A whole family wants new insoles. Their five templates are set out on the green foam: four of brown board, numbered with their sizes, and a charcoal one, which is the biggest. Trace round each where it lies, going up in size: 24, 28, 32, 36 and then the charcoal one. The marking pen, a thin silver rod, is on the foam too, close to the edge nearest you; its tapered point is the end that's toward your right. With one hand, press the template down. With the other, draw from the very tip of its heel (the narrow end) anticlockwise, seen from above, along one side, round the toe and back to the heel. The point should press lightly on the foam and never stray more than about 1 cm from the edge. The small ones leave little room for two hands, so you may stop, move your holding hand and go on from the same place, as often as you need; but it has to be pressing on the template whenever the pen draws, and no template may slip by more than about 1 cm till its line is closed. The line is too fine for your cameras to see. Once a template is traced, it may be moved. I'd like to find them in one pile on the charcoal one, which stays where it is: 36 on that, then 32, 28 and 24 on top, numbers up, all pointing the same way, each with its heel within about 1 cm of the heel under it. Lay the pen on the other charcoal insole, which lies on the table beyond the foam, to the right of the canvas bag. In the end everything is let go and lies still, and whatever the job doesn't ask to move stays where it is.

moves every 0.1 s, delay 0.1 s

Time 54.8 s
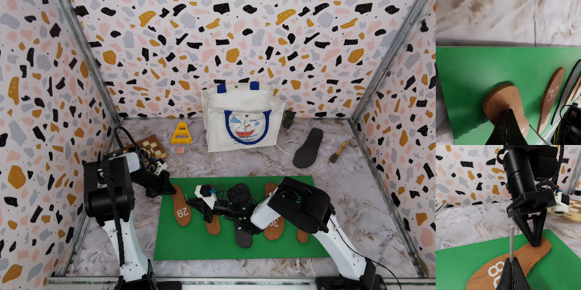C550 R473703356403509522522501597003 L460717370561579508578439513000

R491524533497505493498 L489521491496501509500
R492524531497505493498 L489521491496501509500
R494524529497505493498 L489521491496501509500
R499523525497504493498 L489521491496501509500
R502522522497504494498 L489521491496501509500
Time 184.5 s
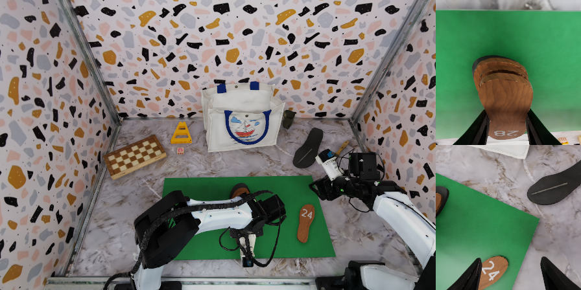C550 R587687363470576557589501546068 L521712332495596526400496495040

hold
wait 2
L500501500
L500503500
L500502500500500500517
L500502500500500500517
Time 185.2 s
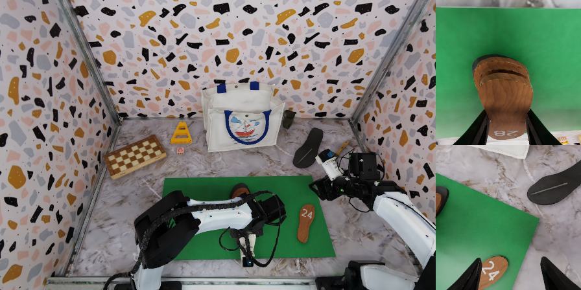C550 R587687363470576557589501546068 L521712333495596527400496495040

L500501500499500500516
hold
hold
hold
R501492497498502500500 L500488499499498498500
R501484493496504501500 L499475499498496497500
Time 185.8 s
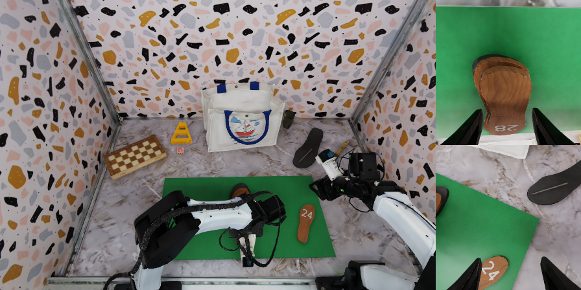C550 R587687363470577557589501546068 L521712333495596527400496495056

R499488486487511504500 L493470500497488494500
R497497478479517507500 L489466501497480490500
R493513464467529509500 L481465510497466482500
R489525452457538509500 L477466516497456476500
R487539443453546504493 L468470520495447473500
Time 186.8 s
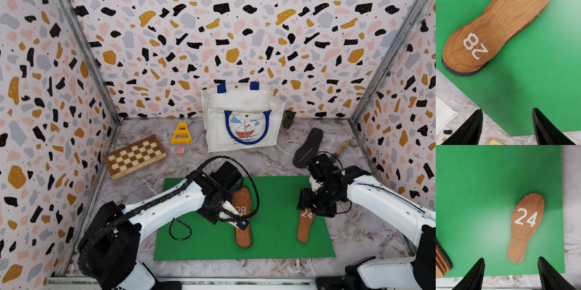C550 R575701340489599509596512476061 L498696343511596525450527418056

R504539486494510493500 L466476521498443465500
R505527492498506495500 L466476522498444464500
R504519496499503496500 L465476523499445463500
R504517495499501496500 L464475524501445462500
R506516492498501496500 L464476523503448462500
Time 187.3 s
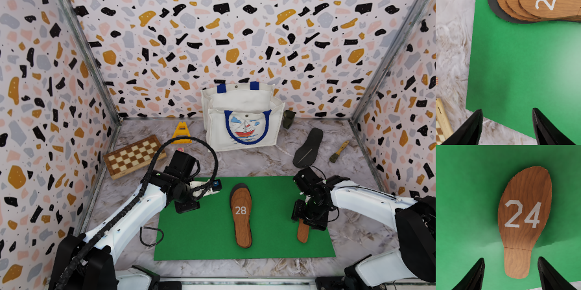C550 R575714337495600502593506465061 L477689351524590538539527412056

R507514490498500496500 L463476523505450463500
R507510490498500496500 L467478522506456467500
R507507491498500496500 L470479521507462470500
R506506491497500496500 L477484519509472478500
R507506490497500496500 L480488516510480485500
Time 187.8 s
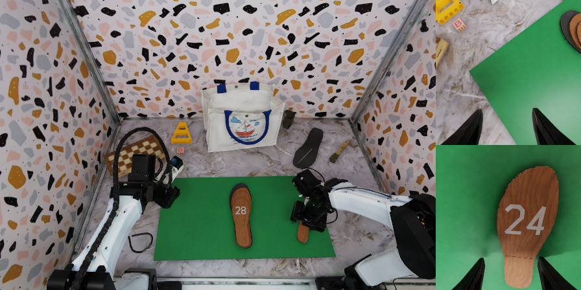C550 R575716337495600503593506464061 L461687356525581553585508448056

R507506490497500496500 L491498512507489491500
R506505491497500496500 L497506509503494494500
R504503494498500497500 L501503509503497495500
R503501496 L501498509504499496500
R503501496 L501493510506499497500
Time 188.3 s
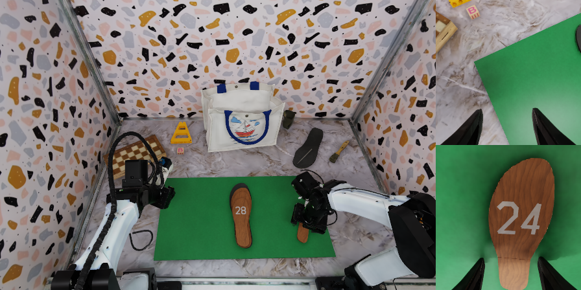C550 R576718335497600502593503464061 L458691356524580555592500460056

R502500497 L500491509506499497500
R501500498 L500491509506499498500
L500491508505500498500
L501492507505500498500
L500494505504500498500
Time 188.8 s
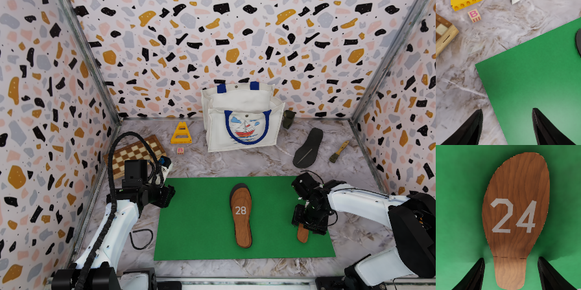C550 R576718334499600501593501464061 L458690358525578558592500461056

L501496503
L500497501
hold
hold
hold
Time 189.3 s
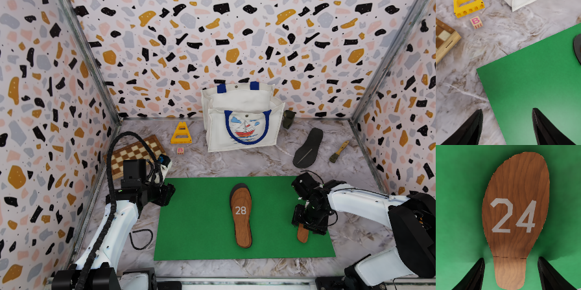C550 R576718334499600501593501464061 L458689359526576560592500460056

hold
hold
hold
R500500500500500500486
R500500500500500500486
R500500500500500500460
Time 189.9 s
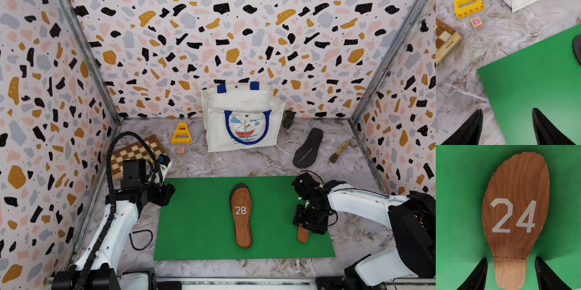C550 R576718334499600501593501464048 L458689359526576560592500461056

R500500500500500500460
R500500500500500500466
R500500500500500500466
R500500500500500500466
R500492499
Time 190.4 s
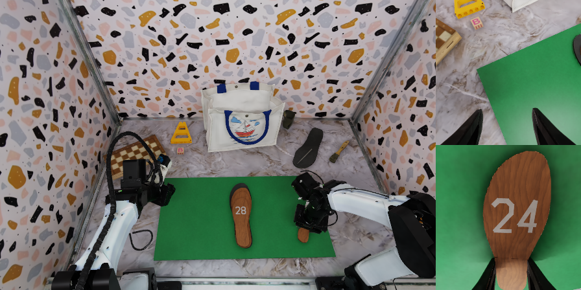C550 R576718334499600501593501464034 L458689359526576560592500461056

R501484498
R502473496498500500490
R501464496498501500490
R489459498498499499490
R478457496497497499490
R454462497498492500490
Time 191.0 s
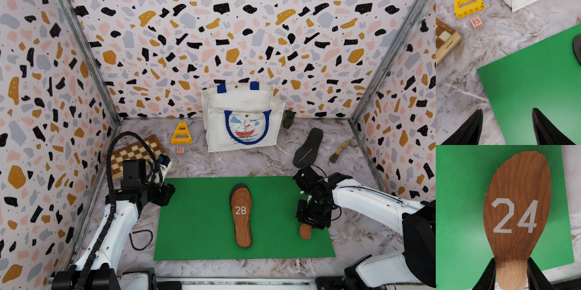C550 R575707334499600500594501465034 L458689359526576560592500461056

R439468499499490500490
R428482497499487500490
R426490497499487500490
R429498496499488501490
R432502496500489502490
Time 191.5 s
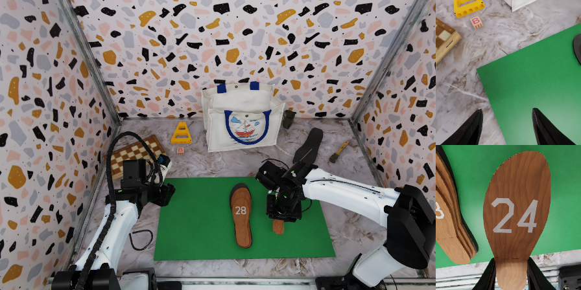C550 R547698334498600500599502486034 L458689359526576560592500461056

R439506495501490503490
R443508495501491503490
R453513497501493503490
R459517499501495503490
R476522499500497502490
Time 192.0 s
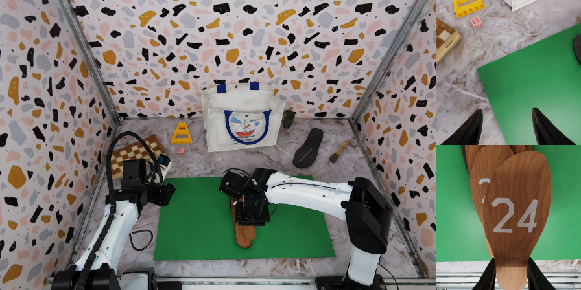C550 R525702331498600500600502501034 L458689359526576560592500461056

R487523500
R494518501500500502490
R499516500499500500490
R498511500
R497508500
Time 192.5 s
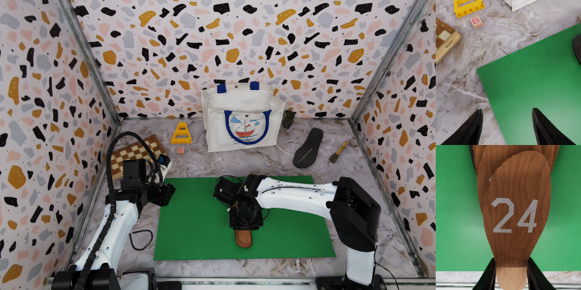C550 R522708331498600500600502503034 L458689359526576560592500461056

R498506500
R498505500
R498505500
R498505500
R499505500
R499504499
hold
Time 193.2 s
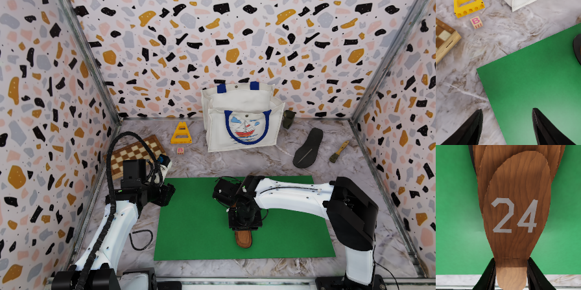C550 R522709331499600500600501503034 L458689359526576560592500461056

hold
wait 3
R501502500
R500504500
R500503500500500500518
R500502501501500500517
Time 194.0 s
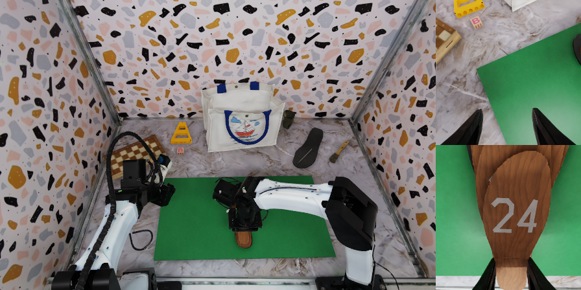C550 R522711331499600499600502503035 L458689359526576560592500461056

R500500501501500500516
hold
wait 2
R500485501500499501500
R501471501500498503500
R506465506500495506500
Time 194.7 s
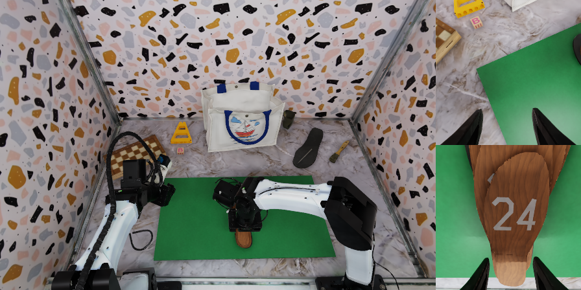C550 R522711331499600499600501503050 L458689359526576560592500461056

R510460510500492510500
R527457522503488515520
R544458530504484518520
R562462535509481520531
R566463539514479522521
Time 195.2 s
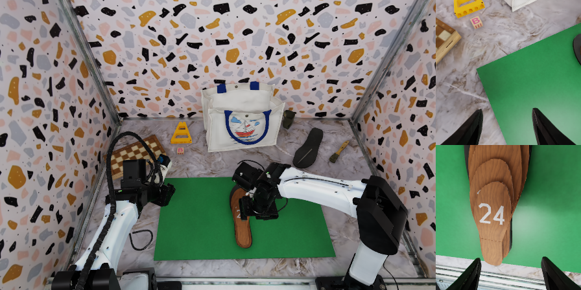C550 R534699338487599500599513509074 L458689359526576560592500461056

R570466538522477520511
R569467538527476518500
R570469536533475513500
R571469536537476509500
R571472533540478502500
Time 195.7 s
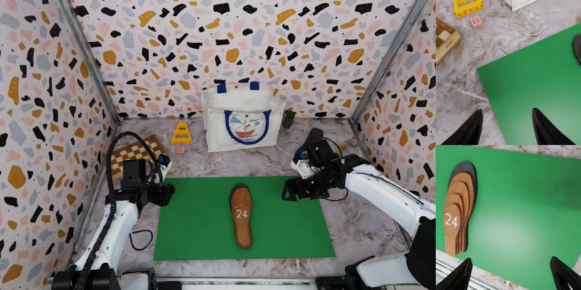C550 R569690353467592520593527526090 L458689359526576560592500461056

R570472532541479497500
R562476527538482492500
R555478524535485489500
R541486519527490490500
R531491516521494492500
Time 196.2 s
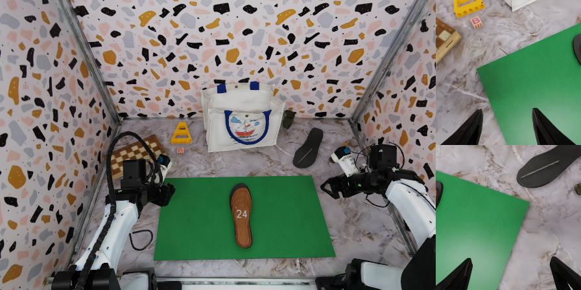C550 R602686361470581551591508542090 L458689359526576560592500461056

R515499511513495496500
R504506507507495499500
R498503506505495500500
R497498506505496501500
R497493506506497500500
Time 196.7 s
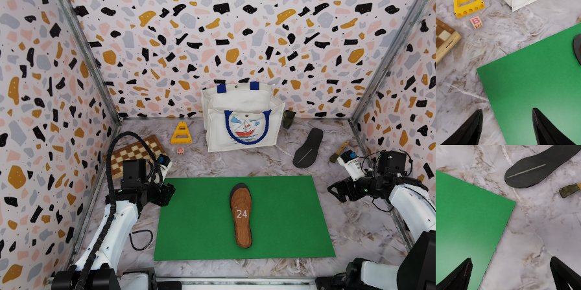C550 R606690362472580553590503544090 L458689359526576560592500461056

R498491506507497500500
R497491505506497501500
R498491505506497501500
R498491505505498501500
R499492503504498500500
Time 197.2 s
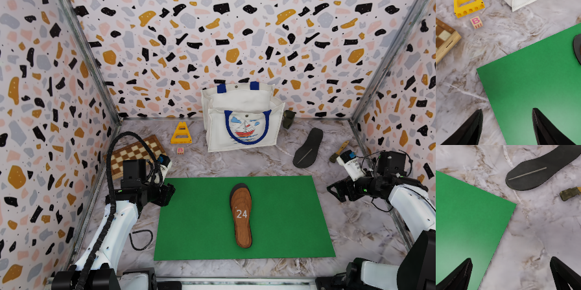C550 R605689363470578555589502545090 L458689359526576560592500461056

R500494502
R500496501
R500498501
hold
hold
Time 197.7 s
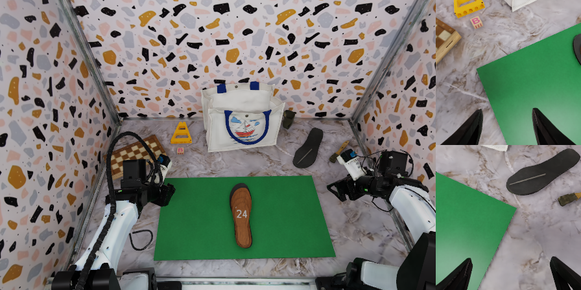C550 R605688363469577557589501547090 L458689359526576560592500461056

hold
hold
hold
hold
hold
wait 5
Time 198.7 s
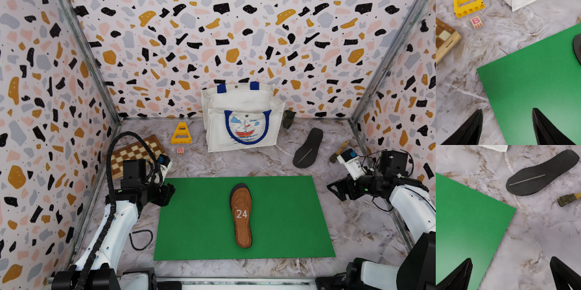C550 R605688364470576557589501547090 L458689359526576560592500461056

done
